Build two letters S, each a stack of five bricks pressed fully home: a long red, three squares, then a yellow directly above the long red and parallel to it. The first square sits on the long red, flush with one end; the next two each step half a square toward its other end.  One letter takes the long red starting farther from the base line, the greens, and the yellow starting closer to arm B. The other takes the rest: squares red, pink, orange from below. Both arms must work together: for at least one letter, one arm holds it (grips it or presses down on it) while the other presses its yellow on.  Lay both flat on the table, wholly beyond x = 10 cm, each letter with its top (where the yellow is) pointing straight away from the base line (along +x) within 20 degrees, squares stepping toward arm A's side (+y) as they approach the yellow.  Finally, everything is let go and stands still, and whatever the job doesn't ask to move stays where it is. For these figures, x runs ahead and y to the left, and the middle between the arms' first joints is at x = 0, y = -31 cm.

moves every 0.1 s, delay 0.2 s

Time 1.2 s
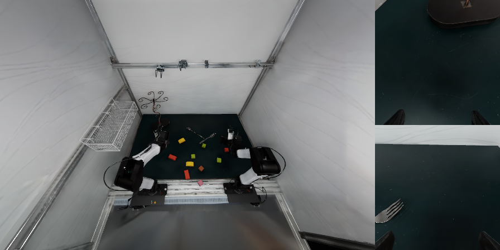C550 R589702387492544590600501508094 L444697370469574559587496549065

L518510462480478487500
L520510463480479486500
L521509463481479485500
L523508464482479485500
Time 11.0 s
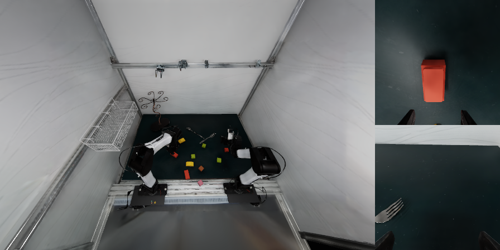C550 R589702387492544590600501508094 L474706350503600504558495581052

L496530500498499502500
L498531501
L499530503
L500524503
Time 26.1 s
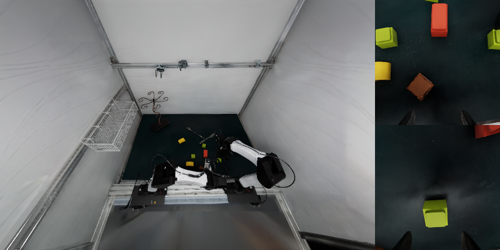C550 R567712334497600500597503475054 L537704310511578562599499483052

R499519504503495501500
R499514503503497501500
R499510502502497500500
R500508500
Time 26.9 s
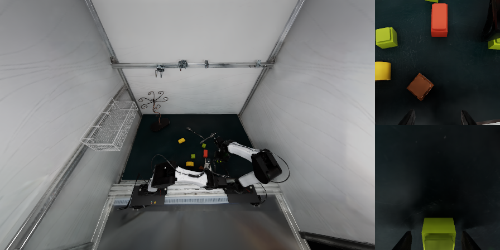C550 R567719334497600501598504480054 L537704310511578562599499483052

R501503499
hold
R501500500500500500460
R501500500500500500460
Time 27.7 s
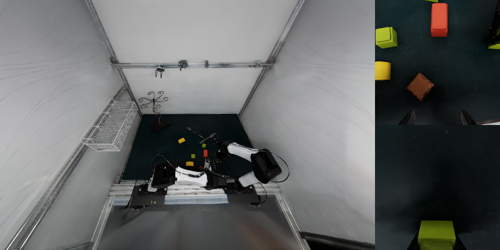C550 R567720334497600500598503482031 L537704310511578562599499483052

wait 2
R500490501
R500480501
R497466502
R493453505
R482455509502499501490
R473462509
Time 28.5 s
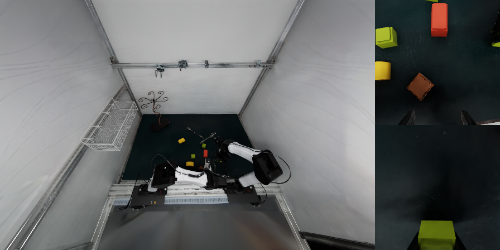C550 R566715334497600500598503482031 L537704310511578562599499483052

R466477509499499500490
R463488511498500500490
R464495512499500500490
R466499512
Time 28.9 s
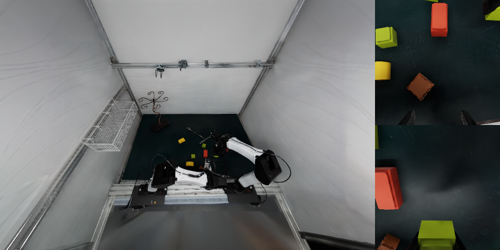C550 R557704339495600504599506486031 L537704310511578562599499483052

R470501512
R475503512501502501490
R478503512
R481501511502501502490
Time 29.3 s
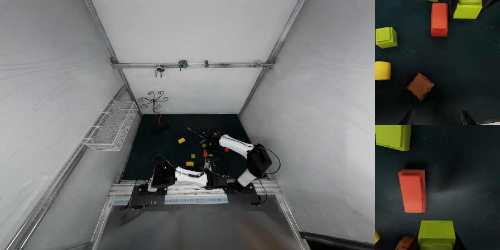C550 R546706342496600501599504488031 L537704310511578562599499483052

R484501510503501502490
R487502509503501502490
R488503508502501502490
R489504508
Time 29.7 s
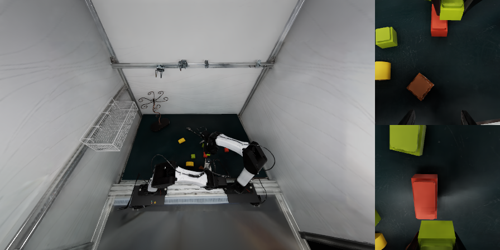C550 R543707343495600502599505488031 L537704310511578562599499483052

R488505508
R488504508
R489501507502501502490
R491498506502501502490
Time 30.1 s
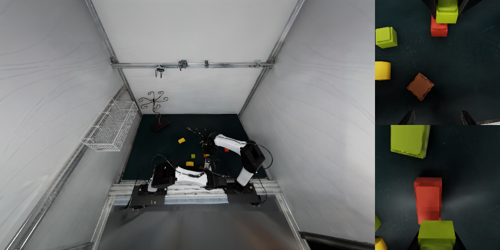C550 R542710344496600502599504488031 L537704310511578562599499483052

R492497506502501502490
R493497505
R493497505
R494497504
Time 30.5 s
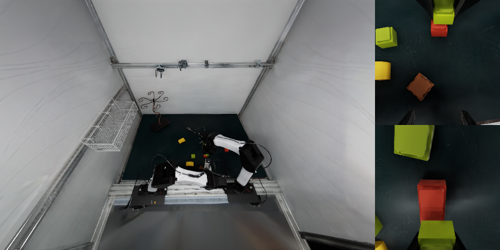C550 R541711345495600502599505488031 L537704310511578562599499483052

R495497504
R497499502
hold
hold
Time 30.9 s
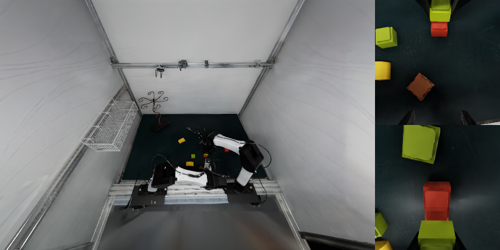C550 R539710346494600504599506487031 L537704310511578562599499483052

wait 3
R499502499
R498505497499500499490
R498506497
R499508497
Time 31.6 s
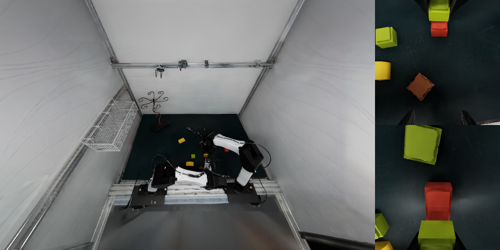C550 R539710346494600504599506487031 L537704310511578562599499483052

R501508499
R502506499
R503506498
R504505497
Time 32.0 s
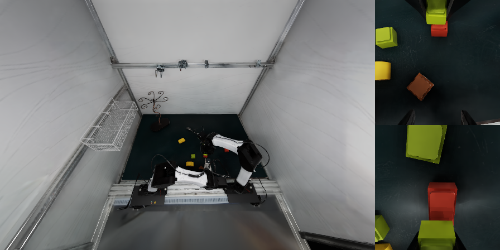C550 R538711346494600504599506487031 L537704310511578562599499483052

R504505496
R505505496
R505505496
R505505496
R503503497
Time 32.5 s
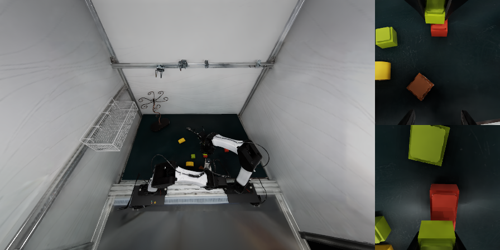C550 R538712346494600504599506487031 L537704310511578562599499483052

R502502499
hold
hold
hold
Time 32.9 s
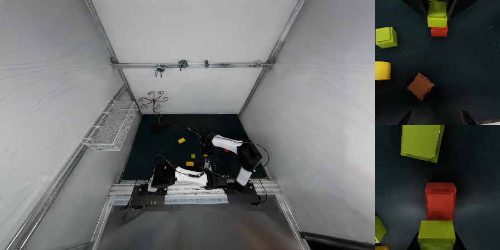C550 R538713345495600503599505487031 L537704310511578562599499483052

hold
R501500500
R502500500
R502500500
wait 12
R500500500499500500490
R500502500
R501503500498500499490
R501505500
R501508499497500498490
R501510499497500498490
R501510499497500498490
R501507500
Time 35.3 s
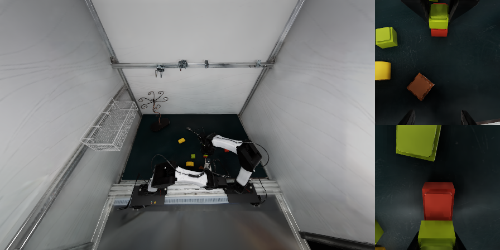C550 R539714344496600501599504487031 L537704310511578562599499483052

R500506499
R500506499
R500506499
R500506499
R500505499
R500505499
R500507499499500500490
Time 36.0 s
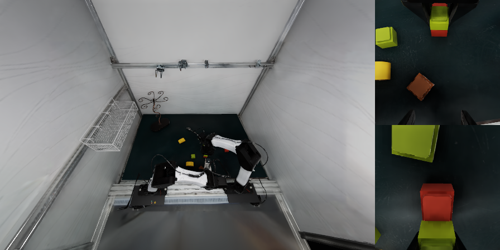C550 R539714345497600501599503487031 L537704310511578562599499483052

R500509500500500501490
R500512500
R499515500
R500516500
R500516500
R499513500
R500513499
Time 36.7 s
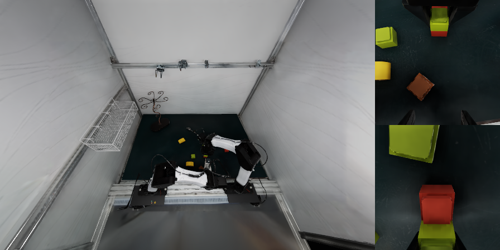C550 R539715345497600501599503487031 L537704310511578562599499483052

R500513500
R500513499
R500513500
R500513500
R499512499
R499512500
R499513500
R500513500
R500513500
R500513499
R500508500
R500505500
R500502500
R500500500
R500500500500500500526
R500501500500500500526
R500500500500500500523
hold
R500498501
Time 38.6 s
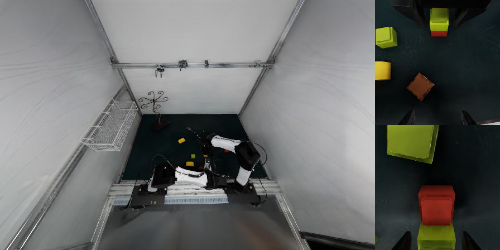C550 R539716345497600501599503487056 L537704310511578562599499483052

R499498501
R500489501
R500481501
R499467501
R497454502
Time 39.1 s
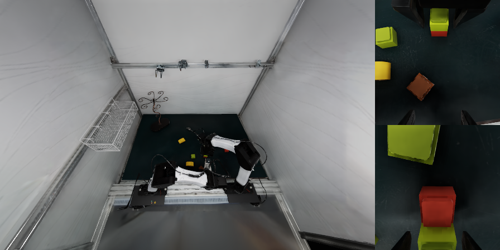C550 R539716345497600501599503487056 L537704310511578562599499483052

R489453500502498501500
R483459496501496501500
R473477492499493499500
R465492489498491499500
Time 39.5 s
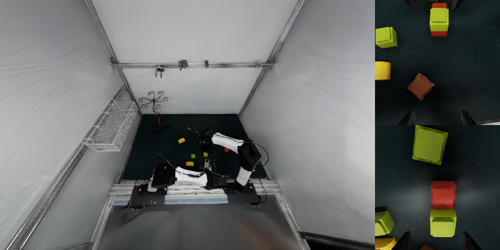C550 R537706347496600502599505488056 L537704310511578562599499483052

R469503491497493498500
R472509492497494498500
R474507494498495498500
R473504496499496500500
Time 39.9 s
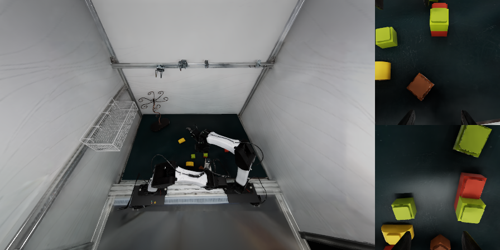C550 R526704345496600502600504498056 L537704310511578562599499483052

R475503496500496500500
R482502497
R485501498499499500500
R487501498499499500500
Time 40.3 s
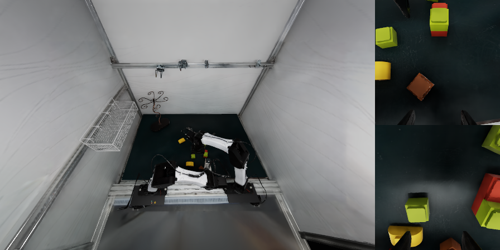C550 R519707343497600500600503505056 L537704310511578562599499483052

R487500498
R488500496499499500500
R488500496499498500500
R488500496
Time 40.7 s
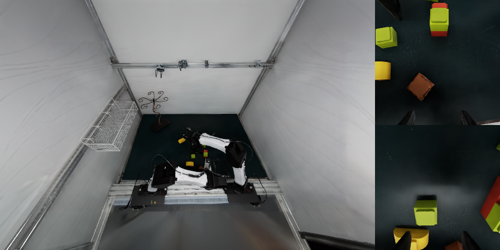C550 R516708344497600500600503506056 L537704310511578562599499483052

R489500496
R492499496
R495499496
R496498497
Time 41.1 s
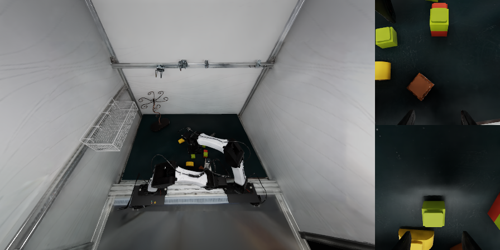C550 R513709344497600500600503508056 L537704310511578562599499483052

R497498497
R497498497
R497498497
R497498497
R497499497
R499500498
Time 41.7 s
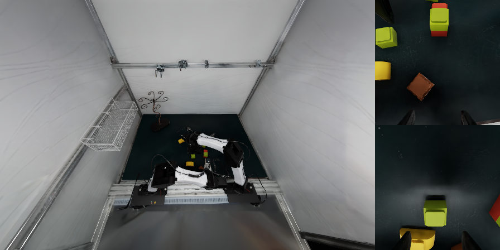C550 R513708343497600500600503508056 L537704310511578562599499483052

hold
hold
hold
hold
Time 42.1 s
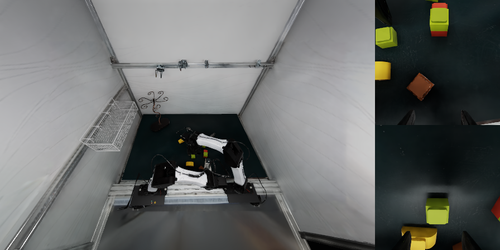C550 R512708343497600499600503507056 L537704310511578562599499483052

R500506500
R501512499
R501521499
R501528498
R500529499
R499526500
R498518501
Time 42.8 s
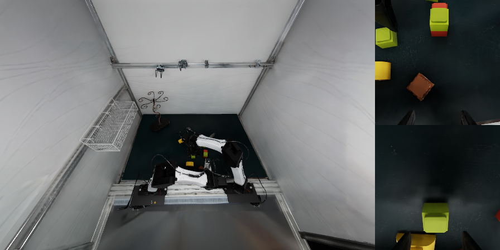C550 R513714342498600498600502507056 L537704310511578562599499483052

R498513501
R498509501
R499507499
R501506499
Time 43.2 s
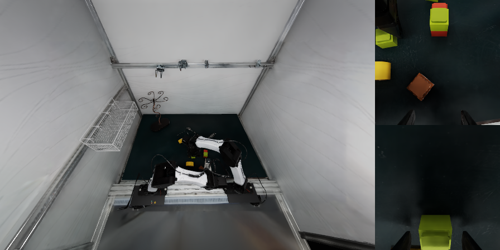C550 R512718342497600499600503507056 L537704310511578562599499483052

R501506498
R502506498
R502506498
R502505498
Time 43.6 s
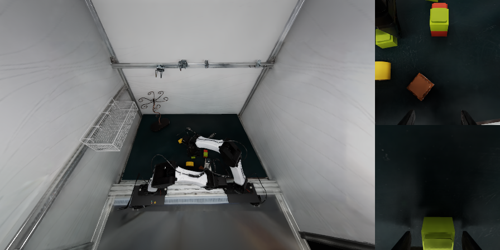C550 R512718343497600500600503507056 L537704310511578562599499483052

R500502499
R500501500500499500460
R500500500500499500460
R500500500500499500462
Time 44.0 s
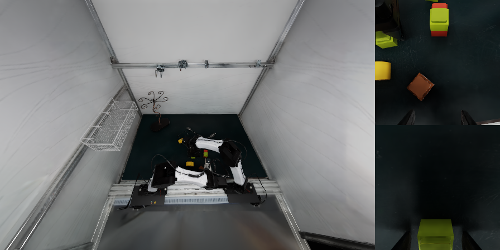C550 R512719342497600499600503507038 L537704310511578562599499483052

R501500500500499500470
R500500500500499500470
R500500500500499500470
hold
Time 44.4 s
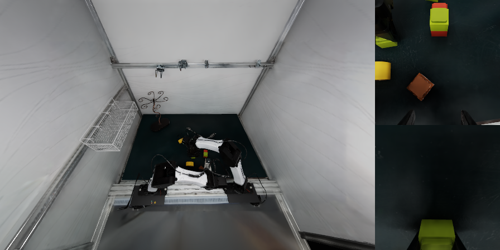C550 R512719342497600499600503508031 L537704310511578562599499483052

hold
R500490500
R500481500
R503466501
R504452502501501501490
R515445506502503502490
R526442508503506503490
R538450510503508503490
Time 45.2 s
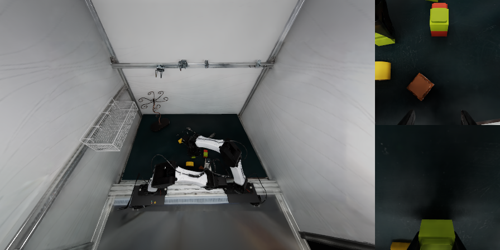C550 R513715342499600498600502508031 L537704310511578562599499483052

R544461513503510503490
R545474509502509501490
R540487507501508501490
R532492506502506501490
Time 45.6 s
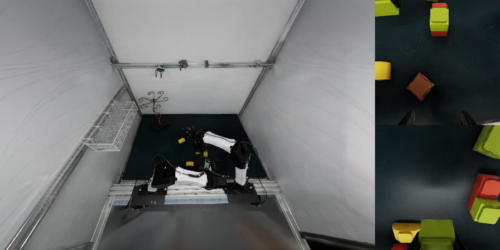C550 R525702346496600501600504498031 L537704310511578562599499483052

R526494506503505502490
R519493508504504503490
R513491509505503504490
R509492509505502504490
